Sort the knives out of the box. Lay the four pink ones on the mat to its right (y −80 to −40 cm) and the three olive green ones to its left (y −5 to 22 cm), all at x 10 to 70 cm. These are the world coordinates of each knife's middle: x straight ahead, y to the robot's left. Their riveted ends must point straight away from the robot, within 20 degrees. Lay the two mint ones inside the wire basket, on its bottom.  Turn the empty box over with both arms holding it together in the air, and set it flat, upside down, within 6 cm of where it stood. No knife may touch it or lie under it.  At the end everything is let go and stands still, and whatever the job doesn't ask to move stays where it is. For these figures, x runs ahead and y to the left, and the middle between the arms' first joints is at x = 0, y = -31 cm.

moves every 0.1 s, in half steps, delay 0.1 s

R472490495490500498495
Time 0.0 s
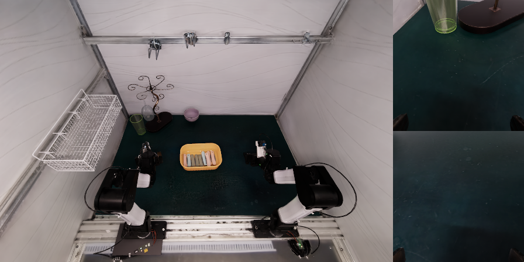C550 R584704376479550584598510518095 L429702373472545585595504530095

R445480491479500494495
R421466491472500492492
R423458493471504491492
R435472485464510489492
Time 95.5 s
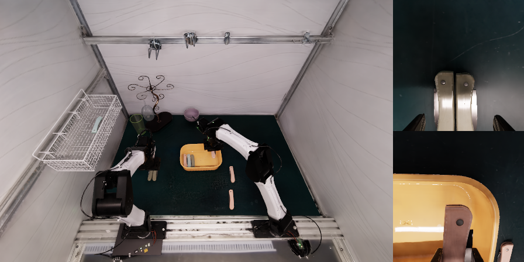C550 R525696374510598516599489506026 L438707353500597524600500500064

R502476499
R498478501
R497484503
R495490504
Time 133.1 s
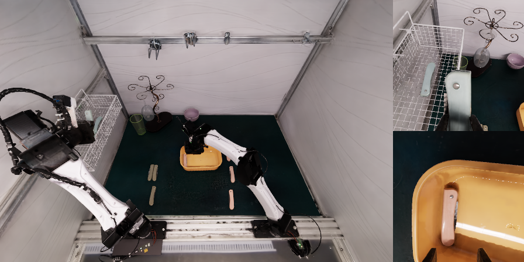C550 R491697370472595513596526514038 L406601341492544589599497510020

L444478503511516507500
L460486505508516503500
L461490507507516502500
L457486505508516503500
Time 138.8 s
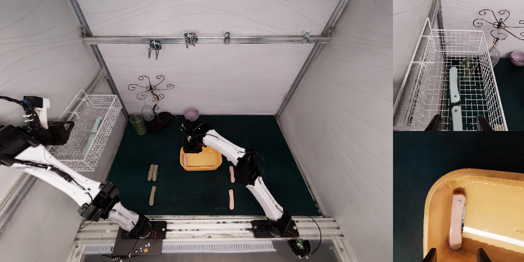C550 R486696371471594516595527513038 L386602341501542591600498499034

R492594491493506482500
R507586496493506482500
R506578500495506485500
R508582503495504485500
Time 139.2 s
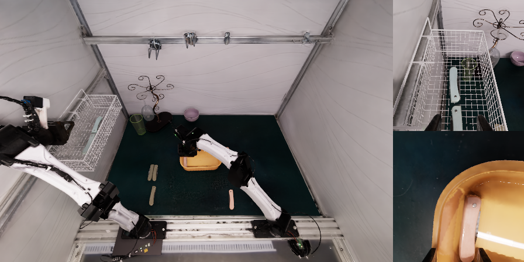C550 R482702369473595515596525513038 L386602341501542591600498499034

R511588504495504485500
R515594503495504485500
R520598502494504484500
R531594502493506480500
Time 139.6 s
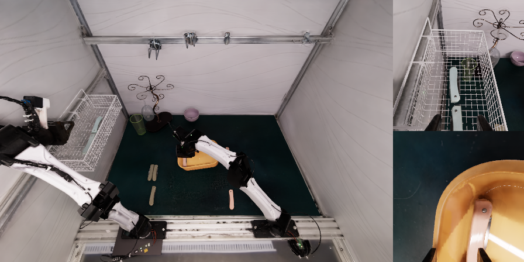C550 R478704369470594516595528514038 L386602341501542591600498499034

R547590502494508474500
R552592503492508472500
R554596501492508472500
R561590501491508468500
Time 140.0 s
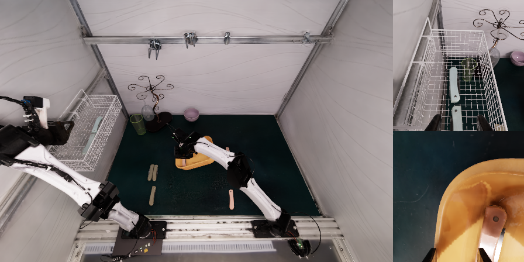C550 R474707370465592517593532516038 L386602341501542591600498499034

R565586499490510467500
R569582501490510467500
R569582501490510467500
R571584500490510467500
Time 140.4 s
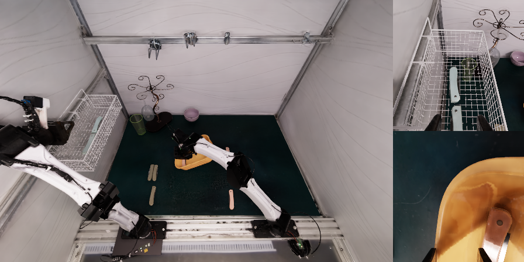C550 R473708370464592517593534516038 L386602341501542591600498499034

R571582500490510467500
R571580500491510465500
R572574499490510464500
R573572496490508464500
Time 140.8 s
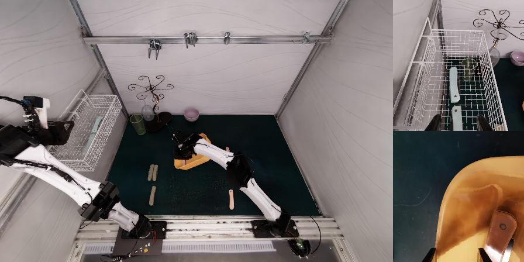C550 R473709370463591517592535516038 L386602341501542591600498499034

R571570497490508464500
R573572496490508464500
R573570496489508465500
R573570496490508464500
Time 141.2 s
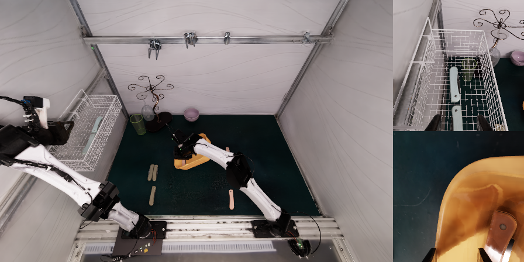C550 R473709370463591517592535516038 L386602341501542591600498500034

R573572496490508464500
R573570496490508464500
R573572496490508464500
R571570497489508465500
R573570496489508465500
R500500500500500500500
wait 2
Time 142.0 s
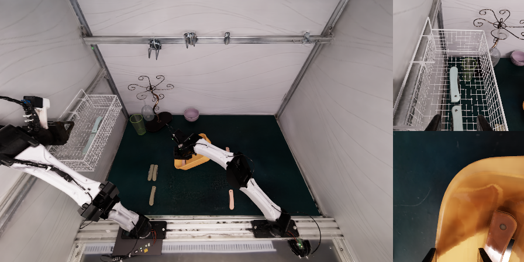C550 R473709370463591517592535516038 L386602341501542591600498500034

R504504502
R504504502
R508502501
R510500499
R514498501
R521490500
R526486499
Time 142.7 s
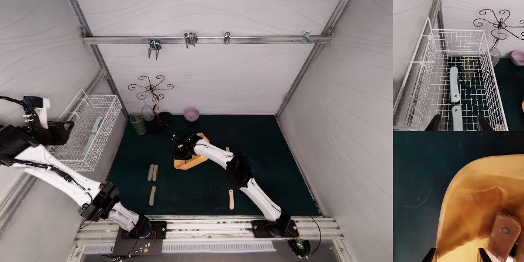C550 R472710370462591518592536516038 L386602341501542591600498500034

R531482500
R531480500
R531478500
R524474500
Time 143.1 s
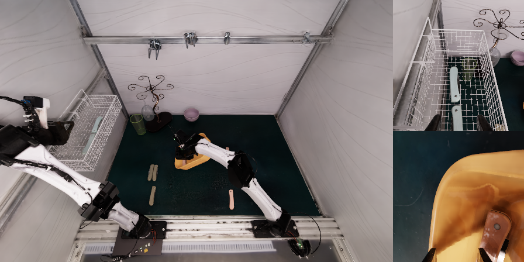C550 R475710370463591517593535515038 L386602341501542591600498500034

R505460496504496505500
R493454495505492509500
R485446495508492512500
R479442494507490515500
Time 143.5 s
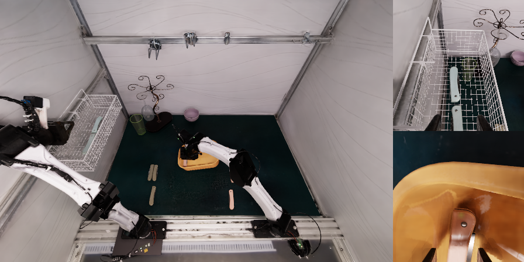C550 R484712371471595515596528510038 L386602341501542591600498500034

R476442494509490516500
R471438496510490518500
R467434499511490519500
R466424503512490524500
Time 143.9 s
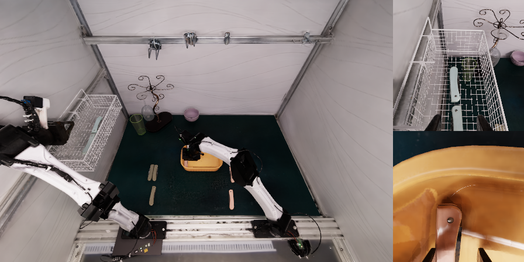C550 R487714369474596513596525509037 L386602341501542591600498500034

R467422505512490524500
R467422507512490524500
R465424509514490525500
R461424507512490524500
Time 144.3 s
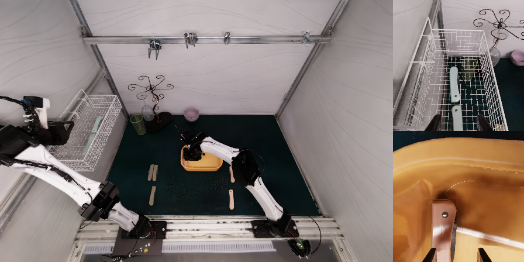C550 R489713369475596513597524510037 L386602341501542591600498500034

R460420505512490524500
R456412506512490524500
R456404506512492524500
R463394506513494518500
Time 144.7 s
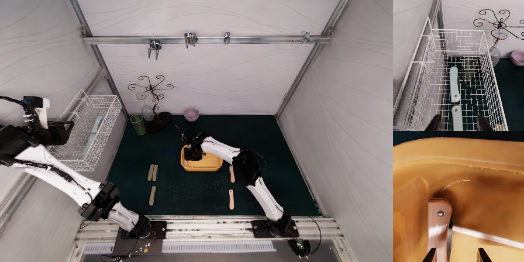C550 R490713369475596513597524510037 L386602341501542591600498500034

R473388505512496511500
R480400501510498505500
R487422498508500501500
R492452491505500496500
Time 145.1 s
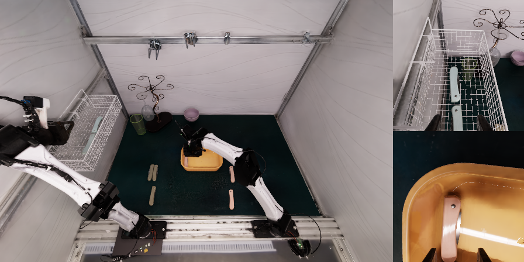C550 R489704370475596515597524510037 L386602341501542591600498500034

R490474488
R481478493
R475480495502496509500
R469478498505496512500
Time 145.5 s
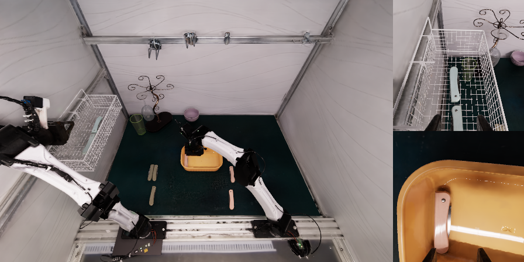C550 R493701370481597516598517509037 L386602341501542591600498500034

R465476499506496513500
R462476498506496513500
R466476500506496513500
R469478500505496512500
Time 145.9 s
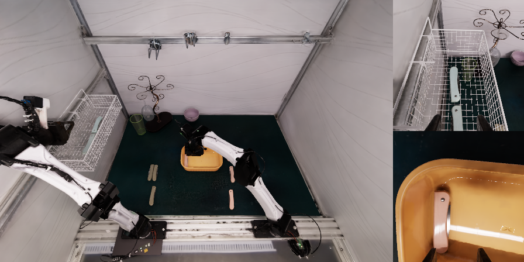C550 R492700370481597516598518509037 L386602341501542591600498500034

R476486500502498509500
R486490499501498507500
R494498500
R500506497
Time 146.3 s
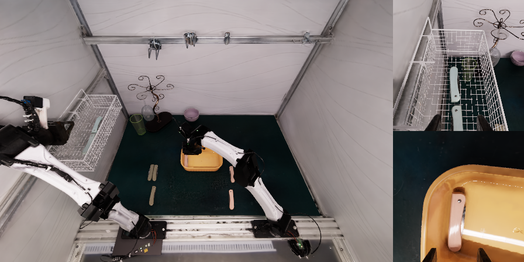C550 R488697370476595518597522511037 L386602341501542591600498500034

R505506496
R507506496
R506504498
R504500499
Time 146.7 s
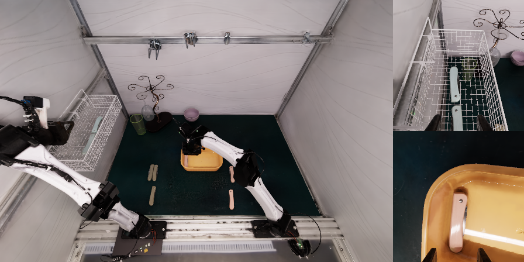C550 R488698370476595517597523511037 L386602341501542591600498500034

R503496500
R501494502
R501494502
R501492502
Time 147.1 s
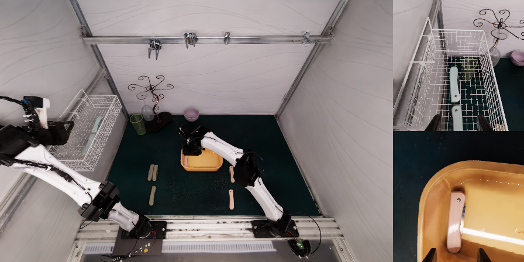C550 R488699370476596517597522511037 L386602341501542591600498500034

R501492502
R500510503499502498500
R497526503499504496500
R495540504498506494500
R492556506496506493500
R488564508495506491500
R487566506497506490500
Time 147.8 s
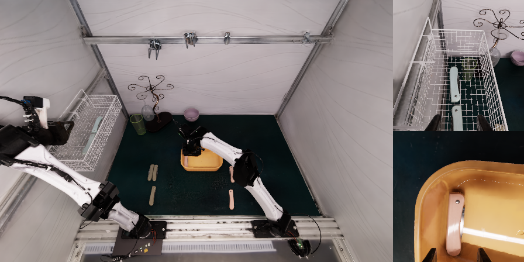C550 R488701370477596516597522509037 L386602341501542591600498500034

R488556502498506491500
R493550498498504491500
R496544498499502493500
R496542501500502494500
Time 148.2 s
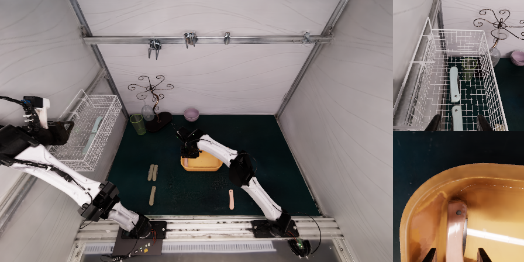C550 R486708370479597515598520507037 L386602341501542591600498500034

R498544501500502494500
R500548500500502494500
R502548499499502493500
R502544499499502493500
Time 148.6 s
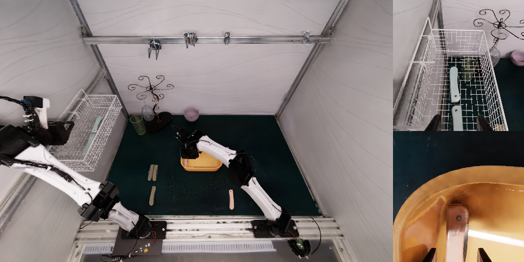C550 R486711370479597515598520506037 L386602341501542591600498500034

R498540501
R500540500500500494500
R502542499500500494500
R502544499500500494500
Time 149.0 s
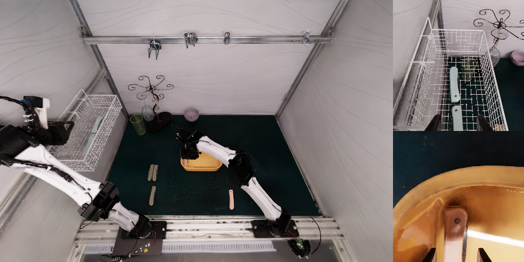C550 R486712371479597515598520506037 L386602341501542591600498500034

R500536500
R498526501
R500524500
R500524500
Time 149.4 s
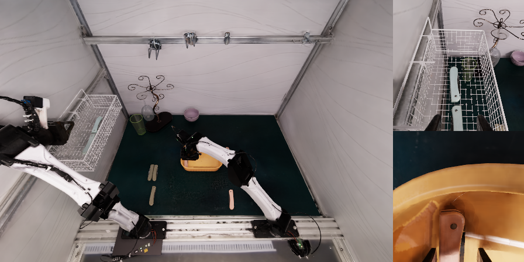C550 R486714371479597515598520506037 L386602341501542591600498500034

R500524500
R500524500
R499522498
R500518497
R499510496
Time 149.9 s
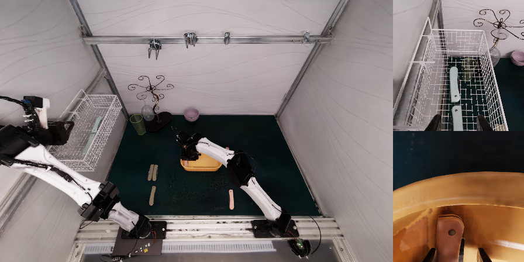C550 R486716371481597516598519506037 L386602341501542591600498500034

R499508496
R499508496
R499508496
R499508496
R499508496
R499508496
R500508497
R499508496
R499508496
R500508497
R502506499499500496500
R503506497499502493500
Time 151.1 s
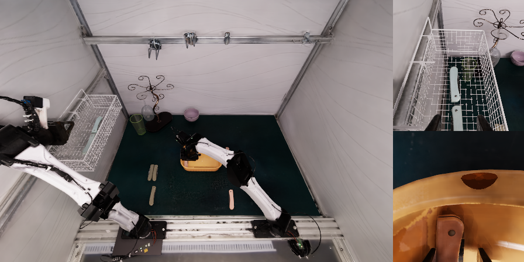C550 R486716371481597516598518506037 L386602341501542591600498500034

R504506499499502490494
R503506497499502490494
R503504497499502490493
R503502497499502490500
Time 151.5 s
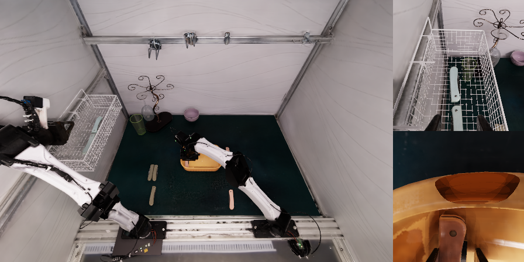C550 R486716371485598516599514505032 L386602341501542591600498500034

R503502497499502493495
R503502497499500493500
R504500499499500496488
R506500498500500497488
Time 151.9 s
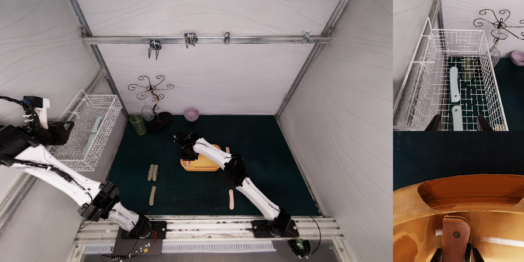C550 R487716371490598516599509504025 L386602341501542591600498500034

R503498497500500500488
R503498497500500500494
R503496497499500498494
R503492497499500498494
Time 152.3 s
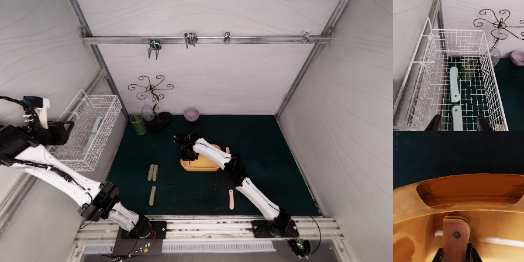C550 R487717371490598516600509504024 L386602341501542591600498500034

R503472497500500500504
R503452497503500503500
R506412498506500508500
R507376499512498514500
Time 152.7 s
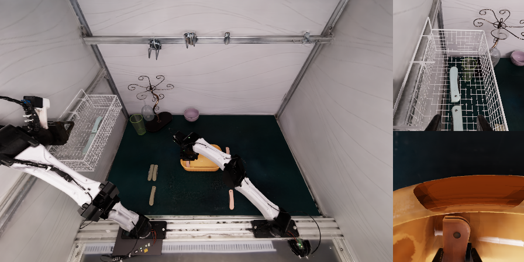C550 R487717371491598516600509504024 L386602341501542591600498500034

R510338499516498518500
R507340502517498520500
R501354510518500518500
R506348510518500518500
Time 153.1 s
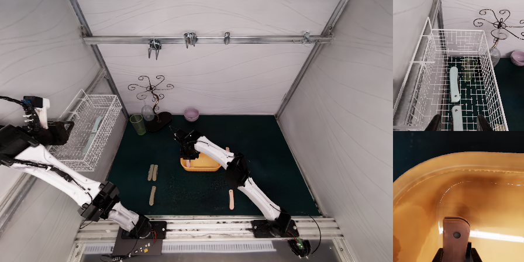C550 R488708370488598517599512505024 L386602341501542591600498500034

R508378509516500515500
R509388508513500512500
R511398507515500511500
R511402507513500510500
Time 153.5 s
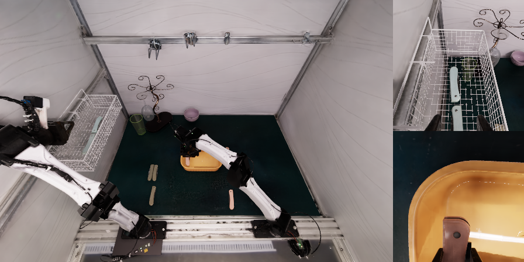C550 R487704370485597519599514505024 L386602341501542591600498500034

R512406508513500510500
R509404511515500511500
R508408509513500510500
R508424509512500508500
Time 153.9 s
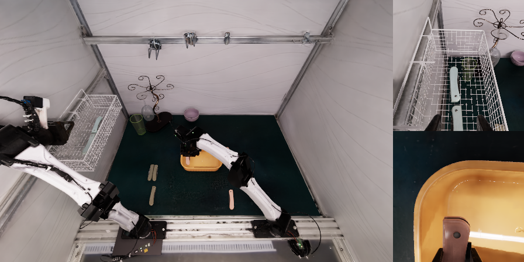C550 R487699370483597520599516505024 L386602341501542591600498500034

R506450508507500505500
R507480505
R505500503
R505514503
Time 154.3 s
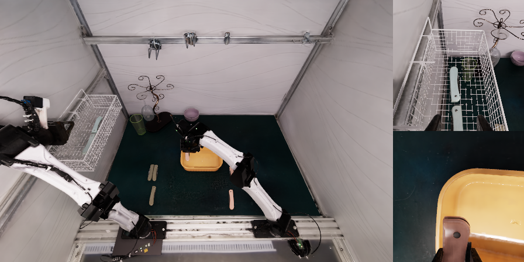C550 R487689370479595524598520507024 L386602341501542591600498500034

R505516503
R504516502
R503514503
R503514503
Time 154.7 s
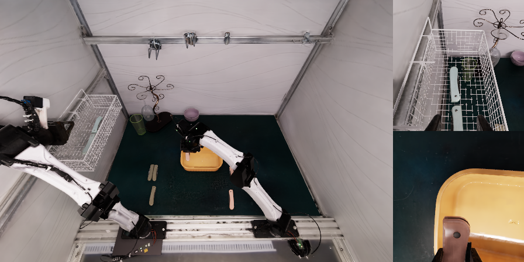C550 R488690370480595524598519506024 L386602341501542591600498500034

R500508503
R498508501
R497508500
R496506501
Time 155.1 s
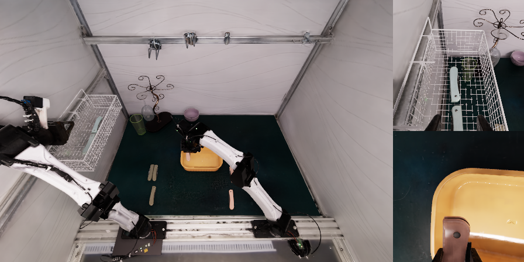C550 R488691370481595524598518506024 L386602341501542591600498500034

R496504501
R496502501
R496502501
R523494496502500499506 L530500501
R550484491500500497500 L559500502
R576468485499500496500 L587498500
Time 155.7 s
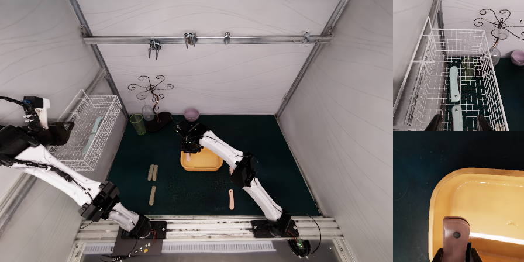C550 R490694369483596522599516506024 L387603341502543590600497500034

R555432500508500506500 L580484498502498506500
R552418506512500511500 L575482496504496507500
R558432497509500508500 L568492500503494503500
R575452486 L572504504499494498500
